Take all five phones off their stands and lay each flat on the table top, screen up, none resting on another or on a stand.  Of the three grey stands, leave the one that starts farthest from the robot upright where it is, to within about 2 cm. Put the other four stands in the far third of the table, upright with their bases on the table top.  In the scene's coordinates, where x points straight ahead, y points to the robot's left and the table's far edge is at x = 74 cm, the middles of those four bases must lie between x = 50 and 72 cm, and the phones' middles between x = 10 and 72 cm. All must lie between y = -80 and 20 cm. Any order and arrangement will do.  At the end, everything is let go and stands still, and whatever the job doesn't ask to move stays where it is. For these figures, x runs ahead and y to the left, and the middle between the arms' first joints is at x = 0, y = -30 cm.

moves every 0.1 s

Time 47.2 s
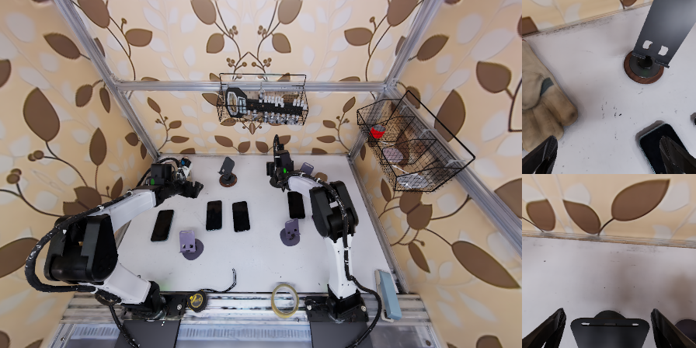C551 R518676415493556583600501507081 L421671379524571566594501465092

R500503498 L510505442489489504500
R500495486 L502500432489485505500
R500485475498502499500 L498501426489483506500
R501474460499499500500 L495503421488481506500
R499457452503496501500 L493506418487481506500
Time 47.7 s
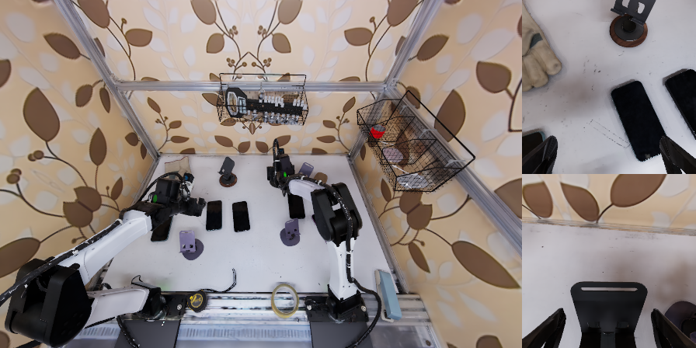C551 R519677407495559581600499508081 L427669354513578561597503476092

R503451440503494502512 L488508416487480506500
R507456433502492502512 L483508415487479507500
R510470424498491501507 L478509416487478508500
R511484418493490499500 L474509417487478508500
R510491416493489499500 L475511430490479506500
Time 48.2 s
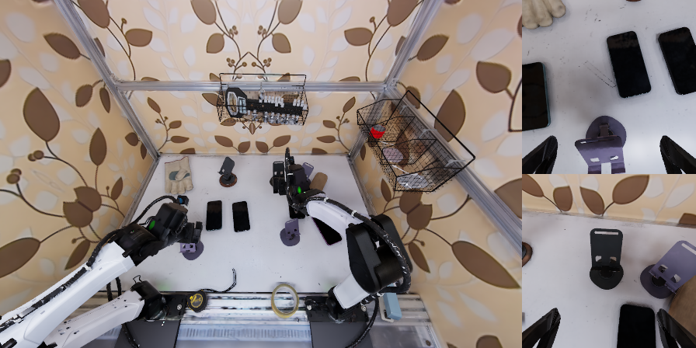C551 R524663379489558581599500514092 L429666325502584554599504490092

R510495416493489499500 L478512442493480503500
R510500415494489499500 L484519470496483500500
R510503416495489499500 L489525492499487498500
R511511417495492498500 L490521502500490499500
R514517418494494498500 L494512504502494500500
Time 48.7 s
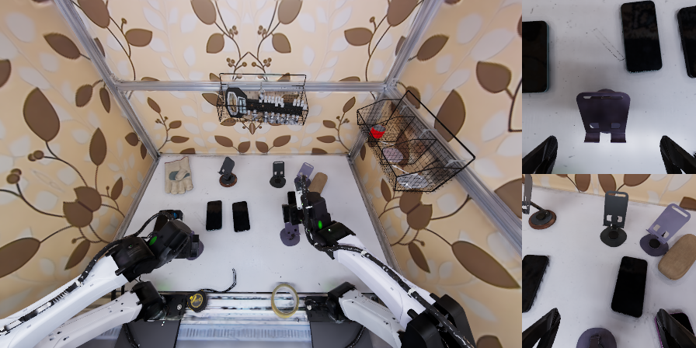C551 R529661347480558579597500524092 L427671316497586551600502502092

R508525433497495498500 L497504504503496500500
R504530446499496499500 L496503502502497500500
R495535465499495500500 L494504500501497501500
R489534478499495502500 L493505499500497502500
R492521490500497502500 L493504499500498502500
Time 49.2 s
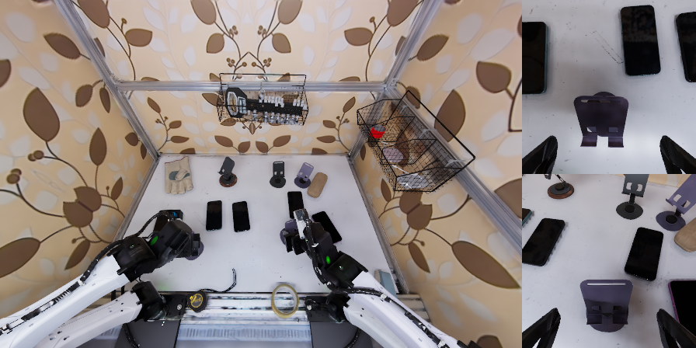C551 R528672329473558577594499534092 L427672316497585552600500504092

R494506497502499503500 L495502499
R497495502503501503500 L497501500
R498495502502501503500
R499497500
hold
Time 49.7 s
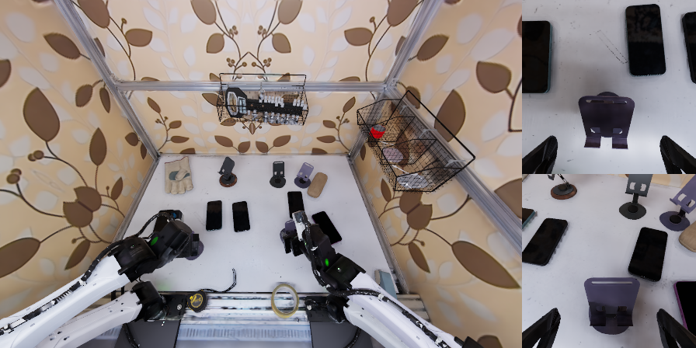C551 R527672329472556578594500534092 L426672316496585552600502505092

hold
hold
hold
hold
hold
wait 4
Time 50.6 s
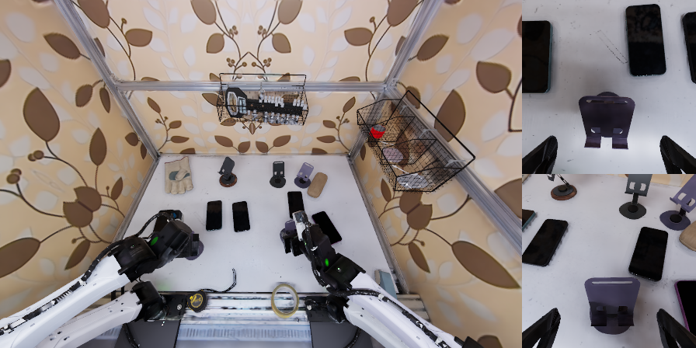C551 R527672329472556578594501533092 L426672316496585552600502505092

R495504505500496501490 L504509508501503497489
R490507511501492502490 L509517517502505495489
R489509518502493502493 L509523520502505495494
R490511521503495501500 L511520521503506495500
R490506519504496501500 L510515517502505497500
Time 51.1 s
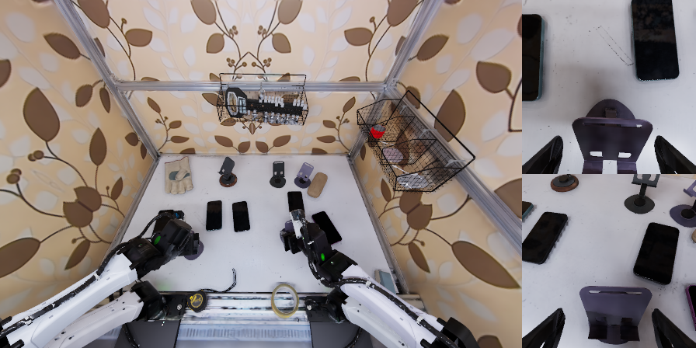C551 R525678333470559575593501537083 L425681320496586551600501505082

R491502518505497502500 L508510514502504497500
R494498516505498502500 L508504508501503498500
R496499513503499502500 L506501504501503498500
R498499508 L506499502501502498500
R499498505502499501500 L505500501
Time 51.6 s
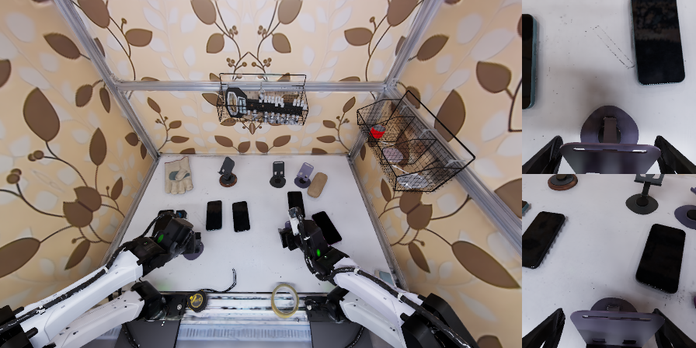C551 R524680336469559575593501537083 L425683322496586551600502504082

R499498504 L505499501500502498462
R500499503 L505499501500502498462
R500499503501499500461 L505497501500502498479
R500500503501499500461 L504495501500502498488
R500498502500499499479 L501489494497502500488
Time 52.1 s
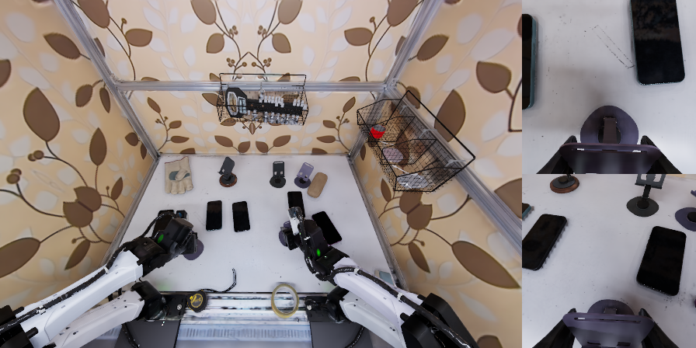C551 R523680337469558575593502538057 L425684322497586551600502504056

R501496501499499499488 L498483488495502502488
R503494497497499498488 L499477500495501501490
R505492494495499496488 L502472516
R500484503496499496490 L509470546505499495490
R495476513498500498490 L513470567511498493490
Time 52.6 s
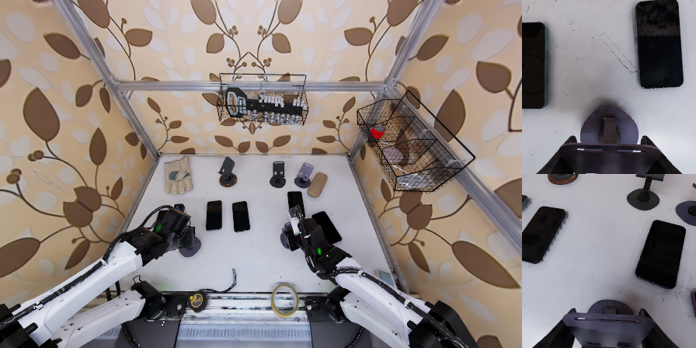C551 R524679335470563572592500538057 L423678326494589546600504506056

R481465539505500502490 L512475579511498494490
R470457560512500507490 L511477586511498494490
R464463573512500507490 L508476590511497495490
R461466578512500507490 L506478590509496496490
R460468580511500506490 L503482584506496498490
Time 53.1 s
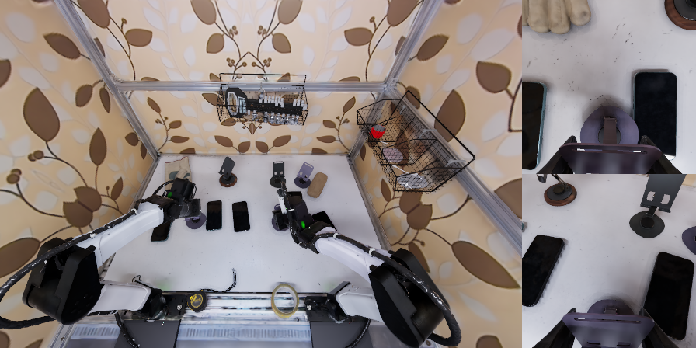C551 R514675355471563572593500537057 L423677355491588547599503515056

R460471581510499505490 L501485578503496499490
R464481575505499502490 L499489573501495499490
R467490570501499500490 L497492569498493499490
R468493568500500499490 L497493567498492499490
R469495568 L496493565498492499490
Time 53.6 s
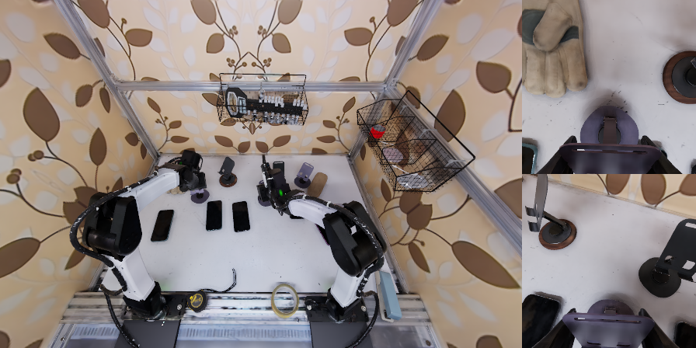C551 R499673383471562573593500537057 L422676385486588545597503523056

R471495565 L496492558499493499490
R473495562500500500490 L496492551500493500490
R477497554 L496497542500494500490
R480500549 L497501537500494500490
R485502539504500502490 L498507533504496500490
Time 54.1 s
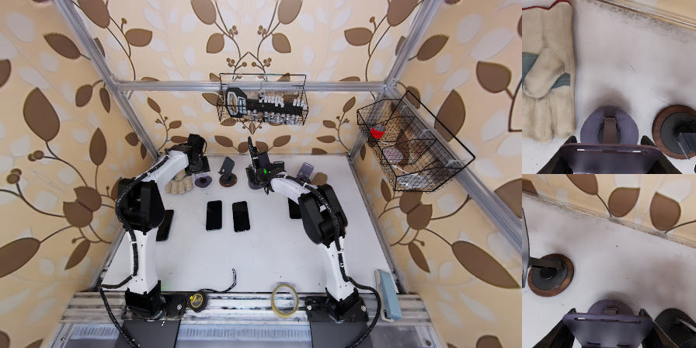C551 R487674406471562573593500537057 L421677406484588545596503529056

R488502534508501504490 L500510532508497500490
R496506521507502503490 L500511520506498500490
R498504516506503503490 L501508515505499501490
R499494513506502503490 L500503510504499501490
R500491512506502503490 L500500508504499501490
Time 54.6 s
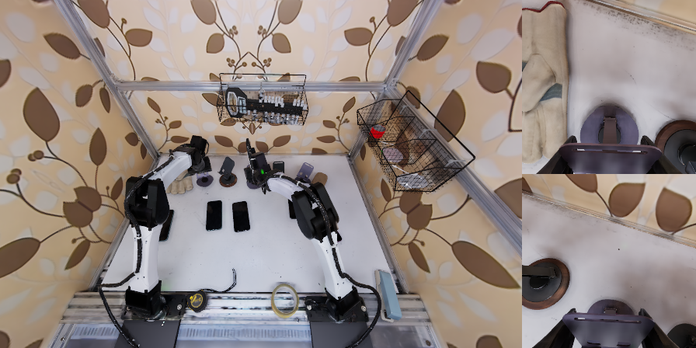C551 R486679409471561574593500537057 L421681410483587546595503530056

R501492511505502502490 L500500507503500501490
R501493510505502502490 L500499507503500500490
R501493510505502502490 L501498507503500500490
R501493510505502502490 L501498507503499500490
R501495509504502502490 L500498506
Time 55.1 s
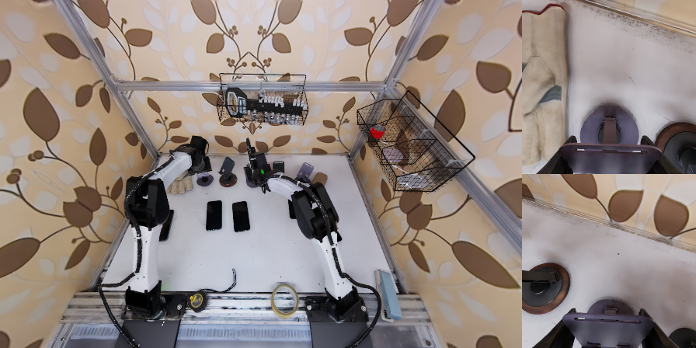C551 R485678411471559575593500536057 L421681410483587547595502530056

R502497507 L500499505
R502498505 L500499503
R501497503 L501498503
R500496502 L501496502
R499496501 L501496502
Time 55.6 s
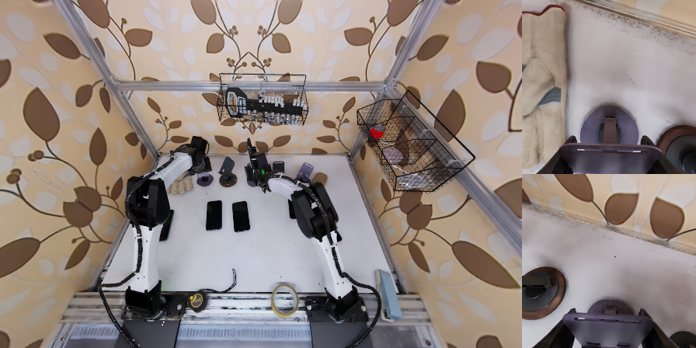C551 R486678412471558577594500535057 L421682411482586547595503531056

R498497500 L501497502
R499497500 L501497502
R499497500 L501497502
R499497500
R499497500
R499498500
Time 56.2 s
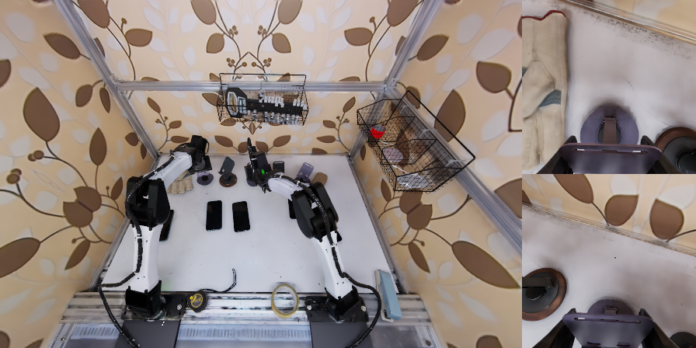C551 R486678412471557577594501535057 L421681412483586548595502531056

hold
hold
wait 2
R499499500500499500526 L500501499500500500526
R499499500500499500526 L500501500500500500526
R499500500500499500518 L500501500500500500519
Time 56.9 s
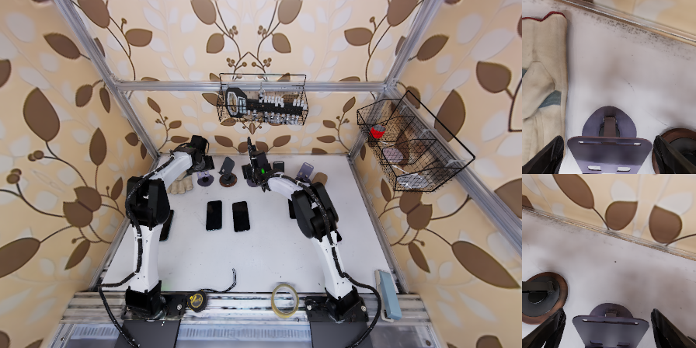C551 R485676413471555578594501535081 L421681412482585549595502531081

R500505497 L500502499
R502499488 L502495487496501501500
R502489481499499499500 L504487475494501502500
R507483471498500499500 L504477468493500503500
R513474465498501499500 L503464464494500503500
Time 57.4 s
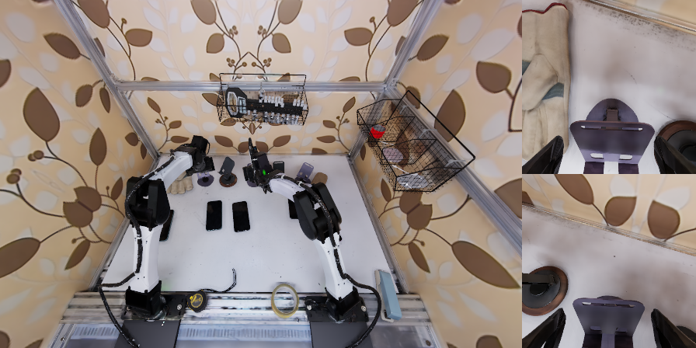C551 R488675409471557577594501534081 L422680408481587545595505531081

R513469466497501498512 L503453469498499502512
R512471467495501497512 L501450474501499500512
R508476475497501497507 L501459482502499499506
R506483480498500498500 L502467488502500498500
R504495485497500498500 L501479491
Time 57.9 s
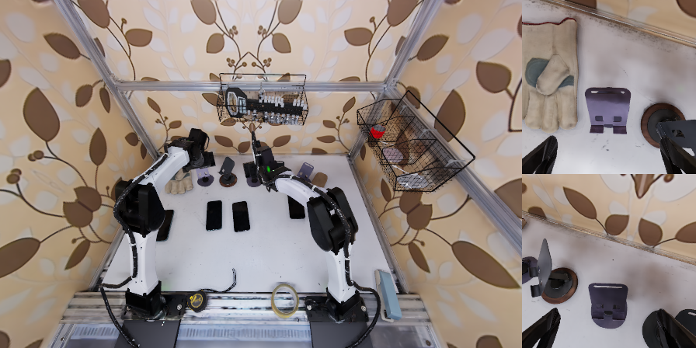C551 R490661403471554579594501534092 L424666404481586548595504531092

R503502487497500498500 L500485492
R503505488496500498500 L500487492
R502505489496500498500 L500486492
R502503489497500498500 L500486493
R502502490497500498500 L499486493
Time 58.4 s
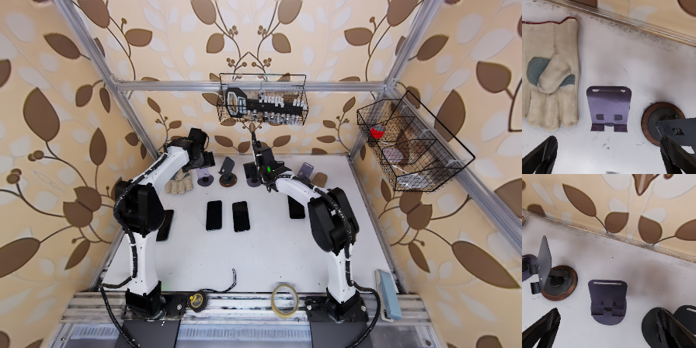C551 R491661402471556578594501534092 L424666403481586547595504531092

R501501491 L500487494
R500499494 L501489496
R500500497 L501495498
R501502499 L501502499
R502502500 L501505500
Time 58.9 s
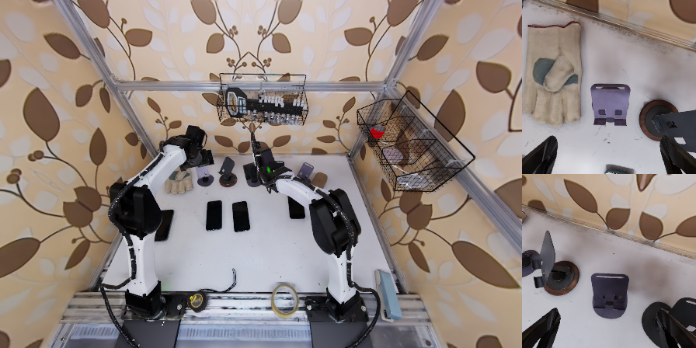C551 R491661400471557577594501534092 L424662402482586549595503531092

R501502500 L501504500
L500504500
L500504500
L500504501
L500504500
L500503500
L500503500
L500503501
R511497504502505501500 L500504500
R522495508504511501500 L500503500
R531492510506516502500 L500503500
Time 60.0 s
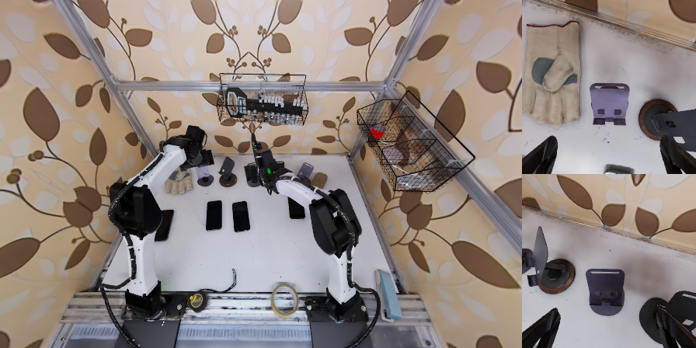C551 R493663400475558578595500530092 L424662402482586548595502531092

R535487511508520504500 L500503500
R545487510508524504500 L500503501
R553490509507528503500 L500503500
R561496505506532502500 L500503500
R567501503504534501500 L500503500
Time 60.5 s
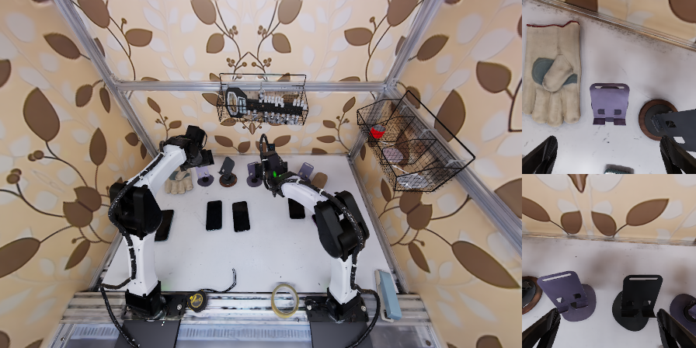C551 R509662400499554584600500502092 L424662402482586548595502531092

R571510497501536499500 L500503500
R574515492498536498500 L500503500
R572515492498536497500 L500503500
R570513493498535498500 L499503500
R563510495500532498500 L499503501
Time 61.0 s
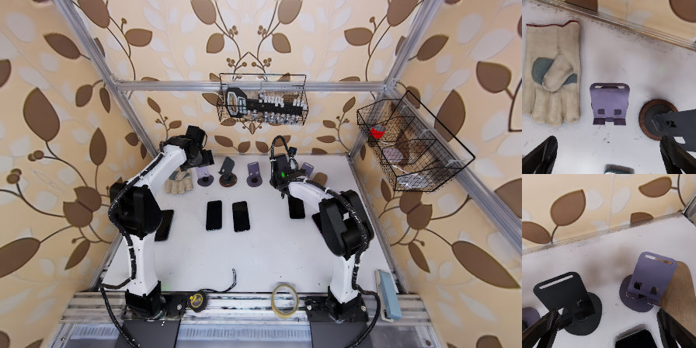C551 R533666398533554578592499461092 L424662402482586548595502531092

R558511496500529498500 L500502501
R546514503500523499500
R537519509500518500500
R525526511498511499500
R516529510497505499500
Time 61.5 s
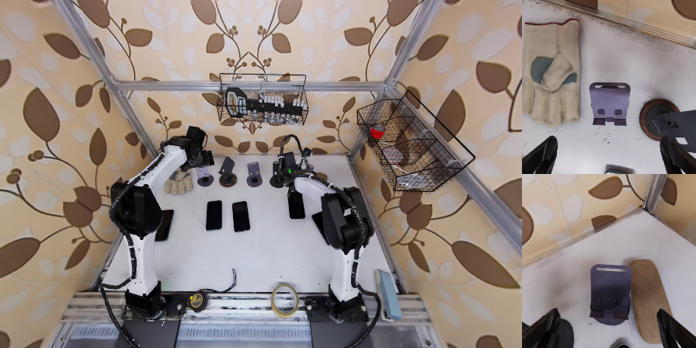C551 R548669399549553569581501441092 L424663402482586548595503531092

R509522508497502499500
R505514507 L500498500
R504511506 L500498500
R504512505
R504512505
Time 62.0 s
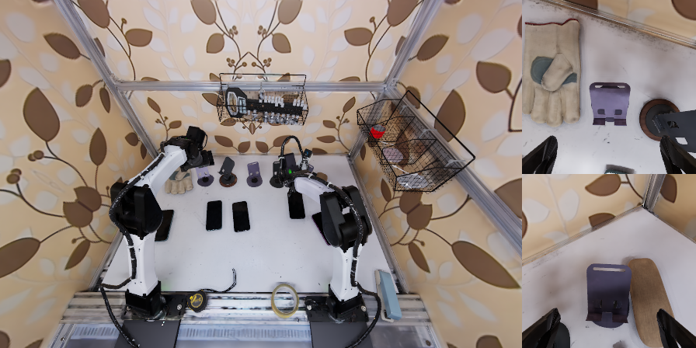C551 R548671399550553569581501441092 L424663402482586548595503531092

R504512505
R504511504
R502506503
R500501502
R499498502
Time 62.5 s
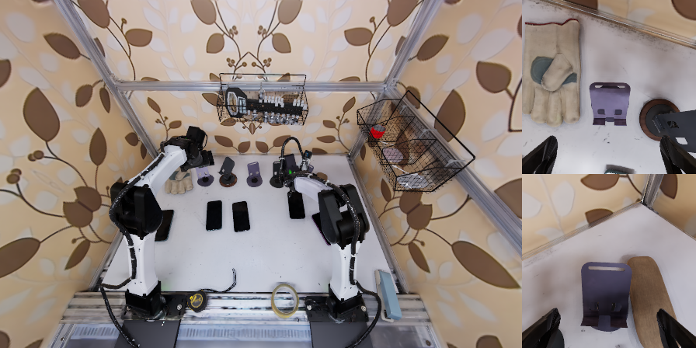C551 R549674400551554567580500440092 L424663402482586548595503531092

R499498501
hold
hold
hold
R506507508500503499490
R513513516500507499489
